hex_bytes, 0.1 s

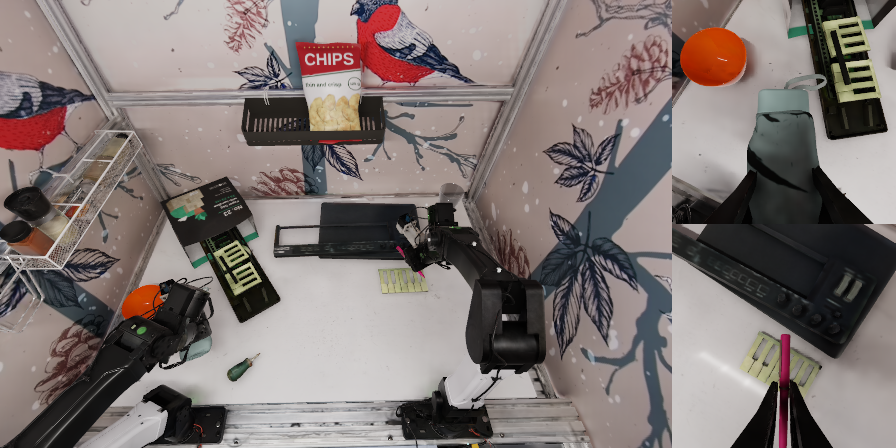R 211 764 519, -25 88 39, 86 2 51, 10. L -353 752 316, -23 84 49, 89 -1 45, 41. Camera 874, 0 76 65, 100 0 0

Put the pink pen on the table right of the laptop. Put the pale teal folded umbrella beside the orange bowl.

83787D81B7D67FD848FFF80B7B980F8487FF7A5B0E
